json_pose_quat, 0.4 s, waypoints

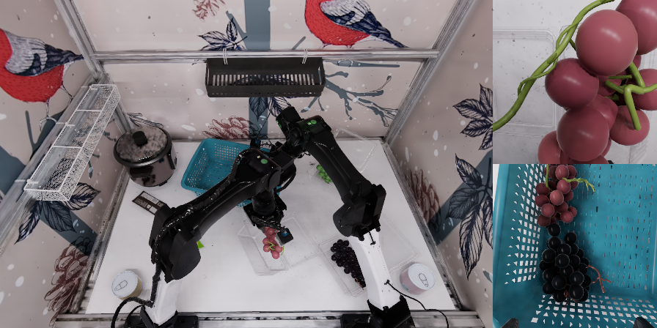R 433 -13 180, 8 47 -88, 99 -17 -1, 69. L 232 3 179, -15 -14 -98, -44 89 -6, 29. Camera -118 61 885, 64 0 -77, -1 -100 -1
{"right": {"position": [0.433, -0.013, 0.180], "rotation": [0.162, -0.742, -0.623, -0.188], "gripper": 0.069}, "left": {"position": [0.232, 0.003, 0.179], "rotation": [0.088, 0.224, -0.969, 0.053], "gripper": 0.029}}

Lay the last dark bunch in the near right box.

{"right": {"position": [0.434, -0.012, 0.181], "rotation": [0.159, -0.742, -0.622, -0.190], "gripper": 0.068}, "left": {"position": [0.230, 0.003, 0.178], "rotation": [0.096, 0.225, -0.968, 0.051], "gripper": 0.003}}
